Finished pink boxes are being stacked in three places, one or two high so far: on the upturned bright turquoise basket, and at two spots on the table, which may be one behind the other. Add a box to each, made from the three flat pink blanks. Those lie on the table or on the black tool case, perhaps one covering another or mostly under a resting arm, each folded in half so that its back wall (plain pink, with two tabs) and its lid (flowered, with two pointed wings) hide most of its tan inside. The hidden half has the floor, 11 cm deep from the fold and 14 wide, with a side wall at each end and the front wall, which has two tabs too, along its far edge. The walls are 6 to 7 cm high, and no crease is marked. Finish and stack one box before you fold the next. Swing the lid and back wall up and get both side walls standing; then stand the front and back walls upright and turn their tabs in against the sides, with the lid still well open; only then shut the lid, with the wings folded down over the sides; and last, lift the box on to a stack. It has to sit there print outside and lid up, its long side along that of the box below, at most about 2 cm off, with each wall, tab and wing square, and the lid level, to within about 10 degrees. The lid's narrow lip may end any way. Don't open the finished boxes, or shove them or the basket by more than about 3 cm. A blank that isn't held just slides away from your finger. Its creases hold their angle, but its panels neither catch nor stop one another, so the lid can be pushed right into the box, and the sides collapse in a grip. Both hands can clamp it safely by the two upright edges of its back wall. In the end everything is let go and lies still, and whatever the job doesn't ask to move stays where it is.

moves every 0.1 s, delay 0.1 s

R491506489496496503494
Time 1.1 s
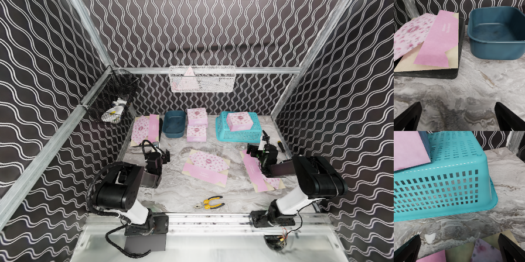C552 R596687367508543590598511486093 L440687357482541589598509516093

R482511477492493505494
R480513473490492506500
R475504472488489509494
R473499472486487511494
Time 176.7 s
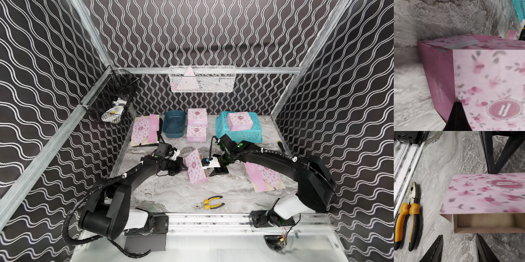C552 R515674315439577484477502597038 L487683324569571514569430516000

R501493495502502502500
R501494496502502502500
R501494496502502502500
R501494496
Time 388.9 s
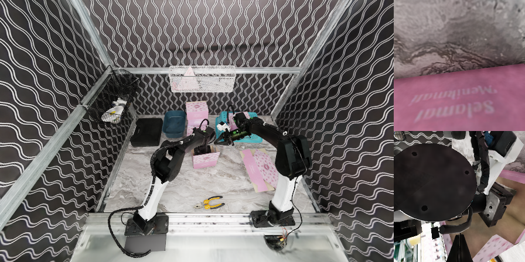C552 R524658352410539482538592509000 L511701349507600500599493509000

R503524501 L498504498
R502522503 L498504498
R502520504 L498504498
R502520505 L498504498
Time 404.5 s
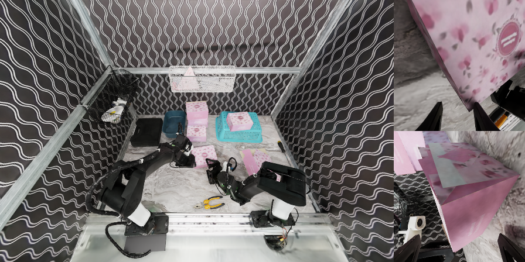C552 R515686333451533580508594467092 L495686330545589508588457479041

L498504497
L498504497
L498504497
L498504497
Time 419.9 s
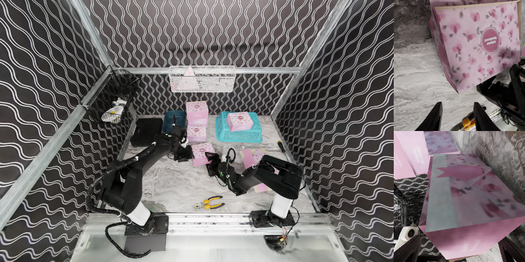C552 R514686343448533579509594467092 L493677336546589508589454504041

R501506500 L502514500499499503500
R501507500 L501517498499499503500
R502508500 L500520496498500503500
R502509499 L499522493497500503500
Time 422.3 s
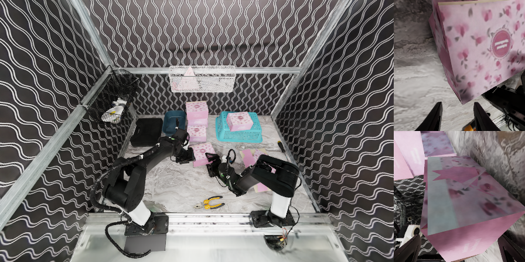C552 R515688343448533579510594467092 L494682336544590508590456505041

R500497495 L500506501
R499497496 L500508501
R499497498 L499510500
R499497498 L499511500
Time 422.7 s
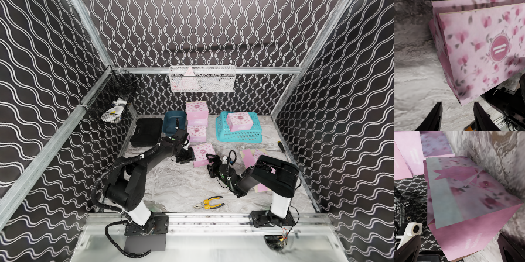C552 R516689342448533579510594467092 L494683336544589509590456505041

R499497498 L499510499
R499497498 L499509499
R500497499 L498507497
R500497500 L498507495
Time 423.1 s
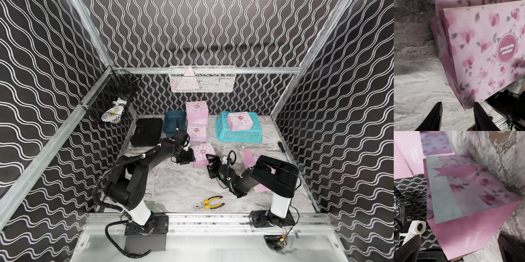C552 R515689341448533579510594467092 L494685336544590509590456505041

R500497501 L497506494
R500497500 L496505493
R500498500 L495505493
L495505493
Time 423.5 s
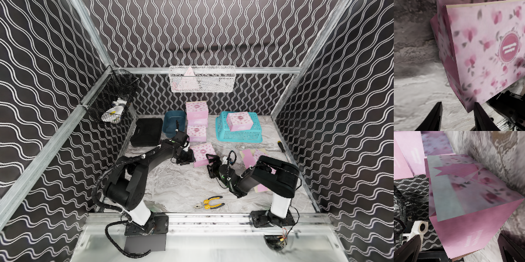C552 R515688341448532579509594468092 L494686336545589510589455504041

L495504493497499502500
L495504493497499502500
L495504493497499502500
L495504493497500502500
L495504493497500502500
L496504494497500501500
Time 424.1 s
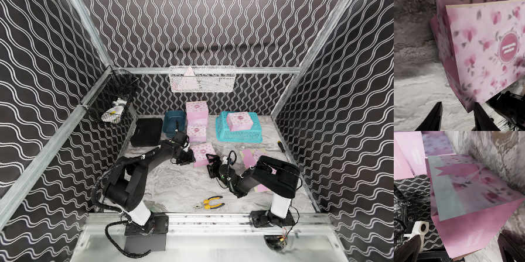C552 R515688341448532579509594467092 L494686336545589511589454504041

L497504494497500501500
L497503494
L497503495
L497503495
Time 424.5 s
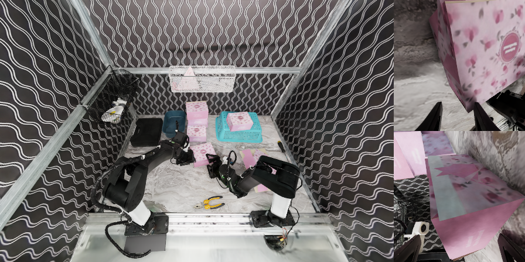C552 R515688341448532579509594467092 L494686335546588510589454504041

L497503495
L497503496
L497503497
L497503497
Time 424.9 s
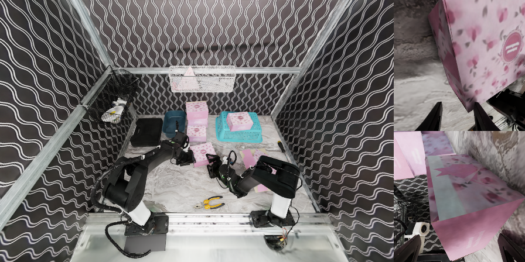C552 R515688341448532579509594467092 L494686335546588509588454504041

L497503498
L497503498
L495503496
L493503495
L490503494
L487502495
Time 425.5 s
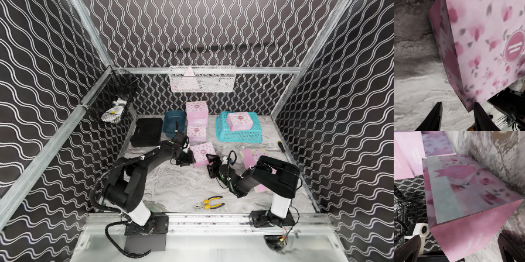C552 R515688341448532579509594467092 L494686334546588509588453504041

L486502497
L486502498
L487502500
L488502500
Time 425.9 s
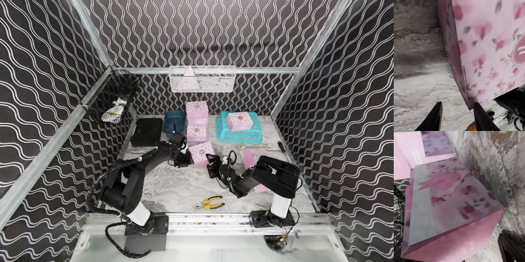C552 R515688341448532579509594467092 L491686332546588507588453505041

L490502502
L491502502
L494501504502500502500
L495501504
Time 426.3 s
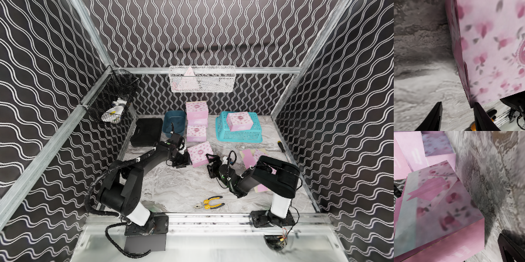C552 R515688341448532579509594467092 L489687331545589507589454506041

L496501505503500501500
L497501505503500501500
L497501505503500501500
L498500506503501501500
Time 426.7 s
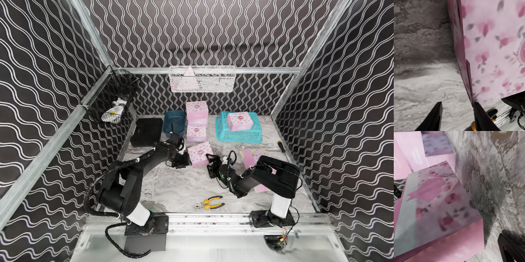C552 R515688341448532579509594467092 L488687331545589506589454506041

L498500506503501501500
L498500506
R498499499500498500500 L500500506
R496498499500496500500 L502500506
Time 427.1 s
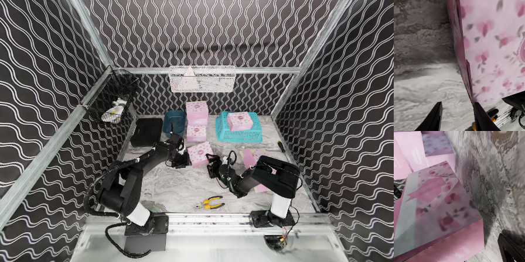C552 R515688341448532579509594467092 L488687331545589507589455505041

R495498503500496500500 L503500507
R496498508 L503500507
R496497509 L503500507
R495497511 L503500507
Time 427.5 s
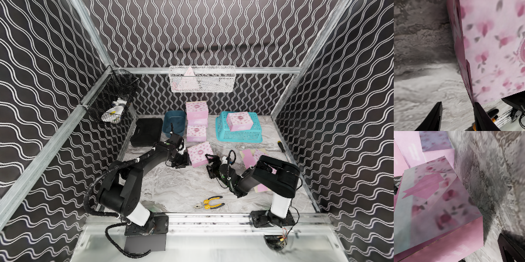C552 R515688341446533577510594467092 L488687331545589507589455505041

R494498511 L503500507
R493498512 L503500507
R495500511 L503500507
R495502511 L503500507
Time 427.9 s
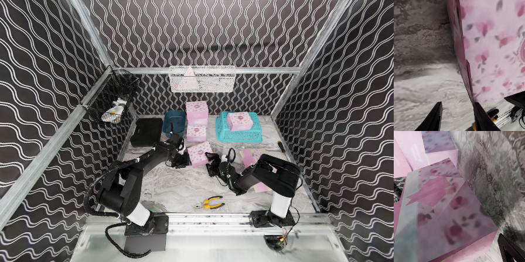C552 R514687344445532577509594467092 L488687331545589507589455505041

R496502511 L503500507
R496502510 L503500507
R496501507 L503500507
R497502505 L503500507
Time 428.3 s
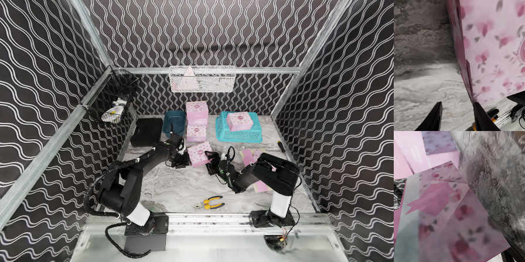C552 R514687346445532577509594467092 L488687331545589507589455505041

R497502504 L502500507
R497502505 L502500507
R497502505 L503500507
R498501504 L503500507
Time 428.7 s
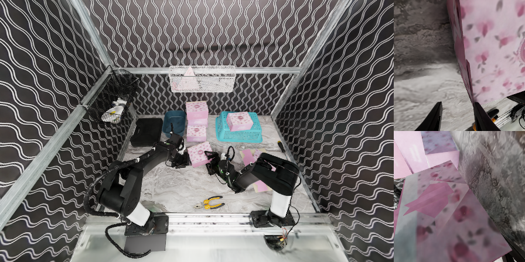C552 R513687346445533577510594467092 L488687331545589507589455505041

R499500502 L503500507
L503500507
L503500507
L503499507
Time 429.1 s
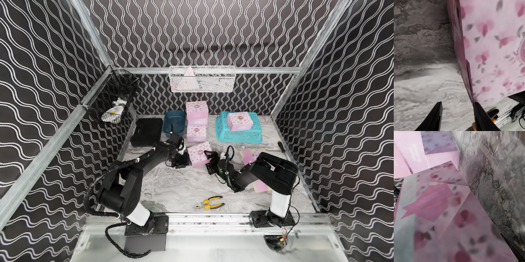C552 R513687347445533577510594468092 L488687331545589507589455505041

R500499501 L502498507
L502495506
L502493506
L501486505
L500480503
R500498500501500500500 L492471500
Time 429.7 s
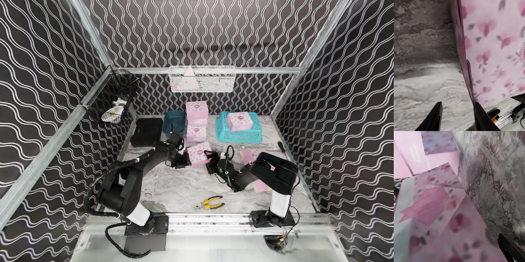C552 R513687347445533577511594468092 L487687330543590506590457506041

R500496500502501501500 L486465498503500498500
R500496500 L488463501505500496500
R501494499503501501491 L490465507507501495500
R501493500504501501491 L493471511507502494500
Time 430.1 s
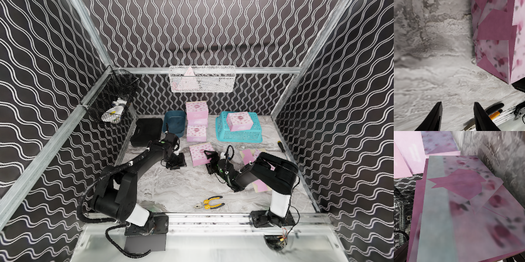C552 R513687347445533577511594468091 L480683327539592504592461509041

R502492500505501502494 L493475513507502494500
R502492500505501502500 L495476514507503493500
R503494499504501502500 L500476514508503493500
R504496499503502501500 L503475514508503493500
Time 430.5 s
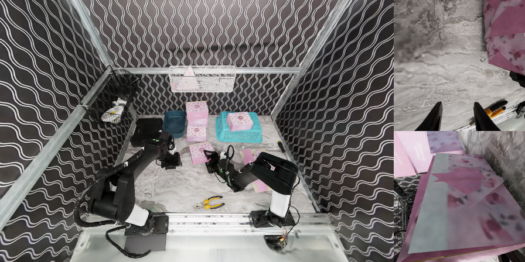C552 R512686347444530578510595471084 L474682327537593503592463510041

R504498498503502501500 L506476514508503492500
R505502497503502501494 L508476516508502492500
R505506495504501501494 L510477518508502492500
R505508494505501501500 L512477519508502492500
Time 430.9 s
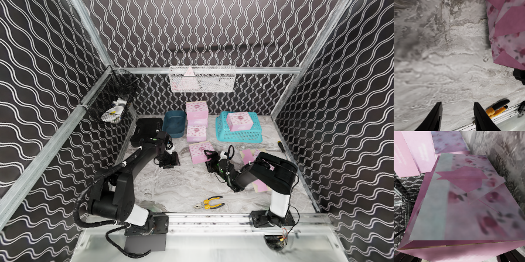C552 R512685348445528579509596473080 L472681328537593503592463509041

R504504494504501501500 L513478518508502492500
R502497495504501502500 L513481516507501492500
R502493497504501502500 L512483514506501492500
R502494497503501502500 L512483514506501492500
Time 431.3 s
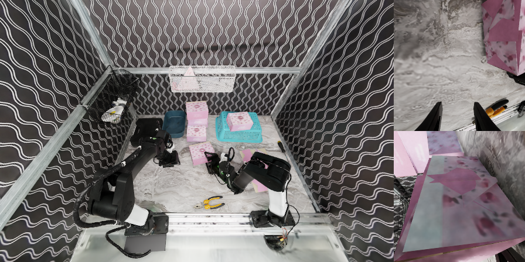C552 R513688347445526579509596474078 L472680329537593504592462508041

R502497496 L512483514506501492500
R503498496 L511485513505501493500
R502499497 L508489509504501495500
R502500498 L505494506503501497500
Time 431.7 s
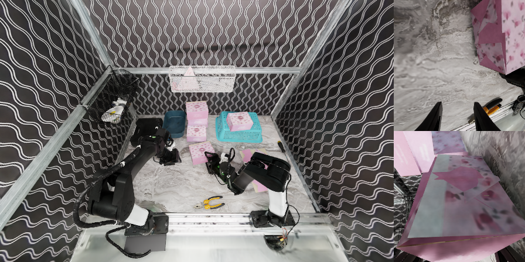C552 R513687346445524580508597476078 L474677331542591506590458506041

L502498503
hold
hold
hold
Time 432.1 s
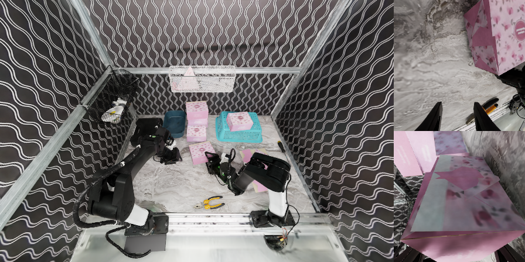C552 R514686346445523580507597477078 L475676332544589508589455505041

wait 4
R500501500500500500495
R500501500500500500495
R499500500500500500495
R499499500500500500495
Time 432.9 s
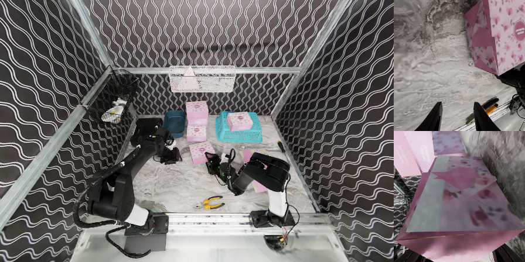C552 R514687346445524580508597477073 L475676332544589508589455505041

R499498500500500500495
R500498501500500500495
R500498501500500500495
R500499501500500500495
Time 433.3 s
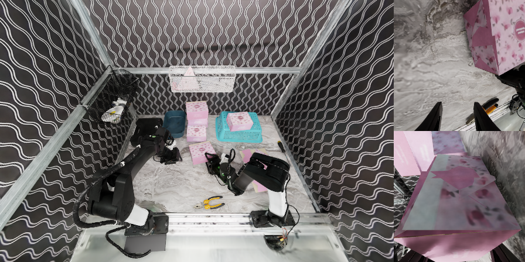C552 R514687346445524580508597477069 L475676332544589508589455505041

R500498501500500500495
R500499501500500500509
hold
hold
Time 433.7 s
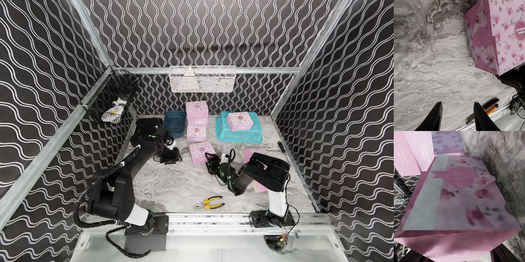C552 R514687346445524580508597477069 L475676332544589508589456505041

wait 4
R500498501
R499498500
R499498500
hold
hold
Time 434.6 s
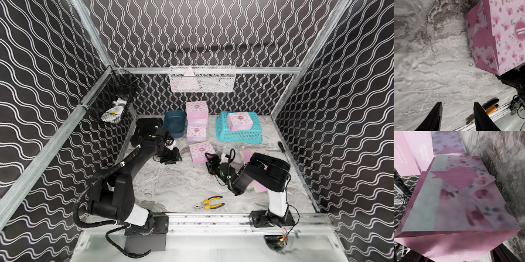C552 R514687346445524580508597476069 L475676332544590508590456505041

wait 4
R500498500
R502497499
R502489499502500500500
R502482498503500501500
R502479497504500501500
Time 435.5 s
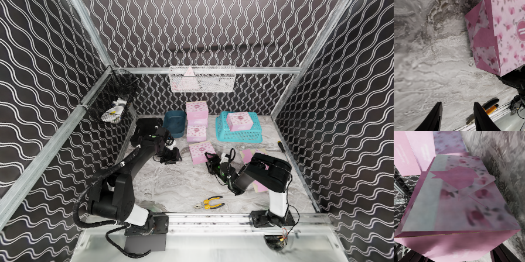C552 R513685346445524580508597477069 L475676332544590508590456505041

R504481497504500500500
R505490497503500499500
R506496496
R505501496
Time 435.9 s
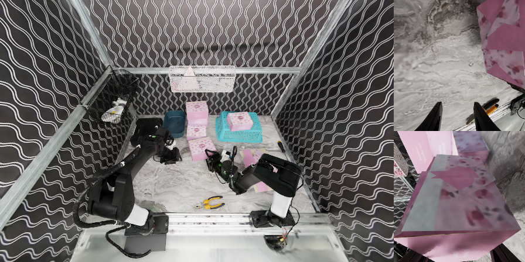C552 R513677346444518581506598482069 L475676332544590508590456505041

R505504497
R504504497
R504505497
R504505497
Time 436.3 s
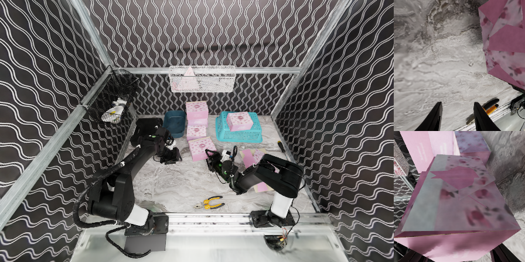C552 R513677346444518581507598483069 L475676332544590508590456505041

R504504497
R503503498
hold
hold
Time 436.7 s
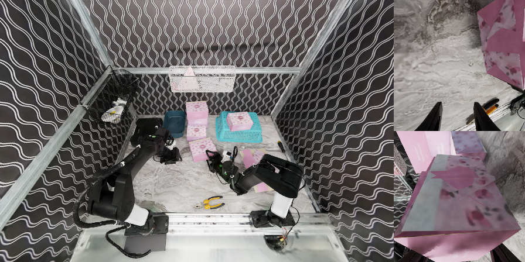C552 R514678345444520581508598482069 L475676332544590508590456505041

hold
R500497500
R500494500501501501500
R501488500
R501482499502500501500
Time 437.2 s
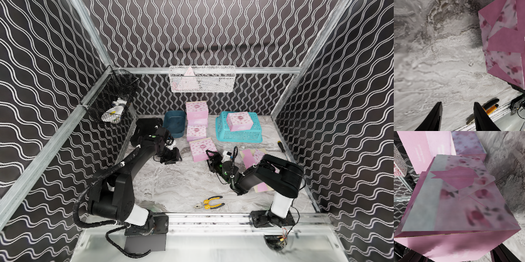C552 R515677346445519581508598482069 L475676332544590508590456505041

R504476501
R508474503501501499500
R513472508
R516471511500501497500
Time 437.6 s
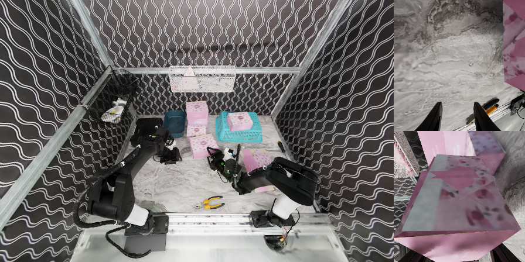C552 R516667345445514582504599486069 L475676332544590508590456505041

R521470516499501496500
R522469518499500496500
R522466521499499497500
R523465523499499497500
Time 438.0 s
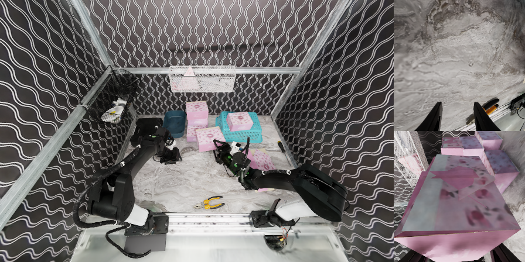C552 R525655350449511585503599488069 L475676332544590508590456505041

R525468524499498497500
R526471524499498497500
R526478524499497497500
R525482523499497498500
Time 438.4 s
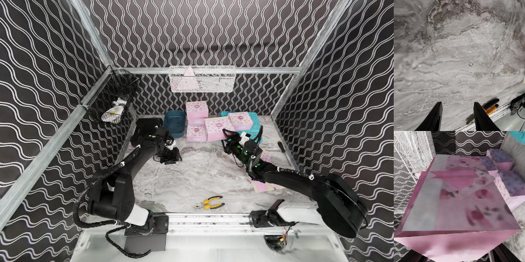C552 R536643359453510588503599490069 L475676332544590508590456505041

R517487517499496498500
R517489518500496499500
R520488520501496500500
R516488517501496501500
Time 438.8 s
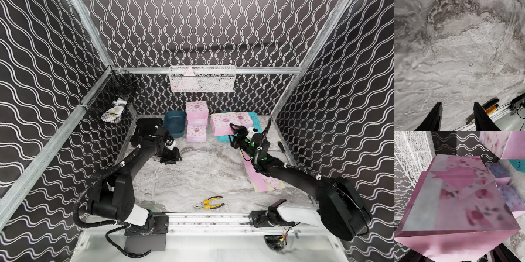C552 R546641365455512588504599489069 L475676332544590508590456505041

R520491521501497500500
R520495523501496500500
R515498520500495500500
R519497522500496500500
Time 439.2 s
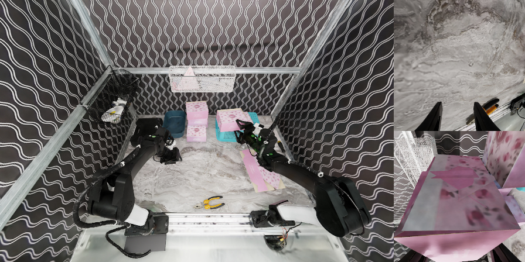C552 R555640371456511589504599489069 L475676332544590508590456505041

R520494523502496500500
R513492519502496500500
R517494520502497500500
R518494520502496501500
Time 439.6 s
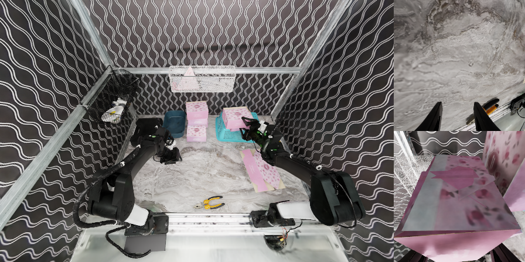C552 R564641377458513590504599488069 L475676332544590508590456505041

R513493518503496501500
R515495518503497501500
R511495516503496500500
R510494516504496500500
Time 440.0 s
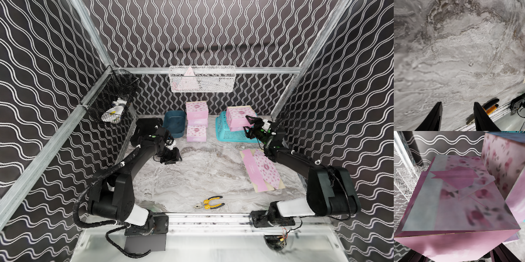C552 R570643381457514589503599486069 L475676332544590508590456505041

R510495515504497500500
R508496513504497500500
R505496511504496500500
R505495511504497500500
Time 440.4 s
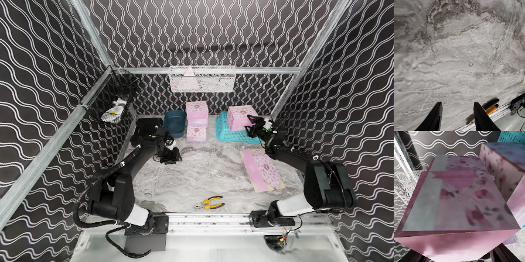C552 R573644384457514589503599486069 L475676332544590508590456505041

R504493510504497500500
R503493509504497500500
R504495509504497500500
R505497510504498500500
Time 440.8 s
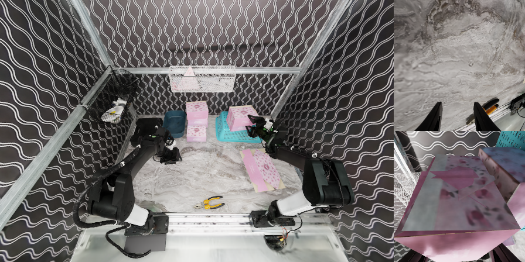C552 R575645385456513589503599487069 L475676332544590508590456505041

R503496509503498501500
R502494507503498501500
R500492506503498500500
R500492506503498500500
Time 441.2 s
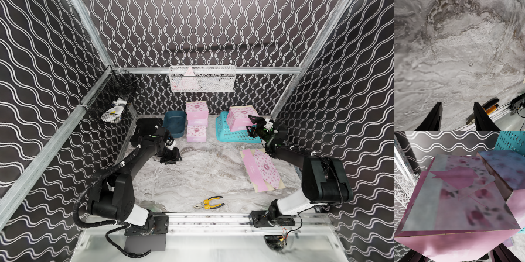C552 R576646386456513589503599487069 L475676332544590508590456505041

R500492506503498500500
R501492506503498500500
R501494505502498500500
R500497503
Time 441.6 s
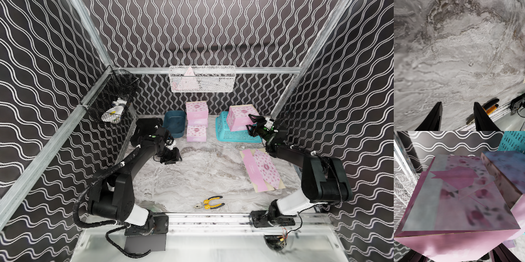C552 R576645387455511589503599489069 L475676332544590508590456505041

hold
hold
hold
hold
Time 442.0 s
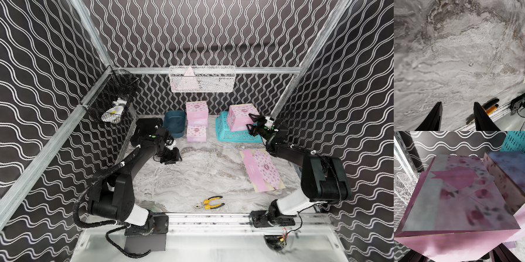C552 R576644387454511588503599490069 L475676332544590508590456505041

hold
R499500501502501501500
R497500502503501501500
R496503502504501501500
R497507500503502501500
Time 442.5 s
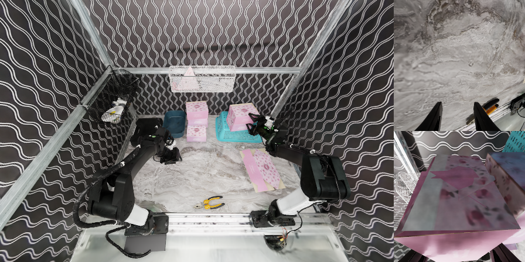C552 R576644388454509588504600492069 L475676332544590508590456505041

R496508499
R497512497
R498515497
R499519496
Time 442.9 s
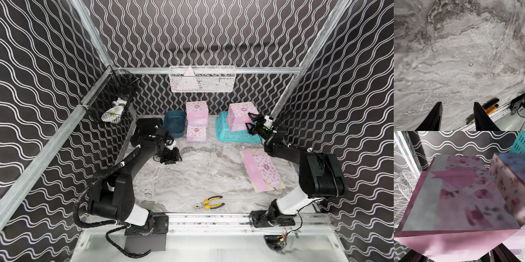C552 R575643389454505589504600497069 L475676332544590508590456505041

R499517496498501502500
R499514496
R499511496
R499509496497501501500
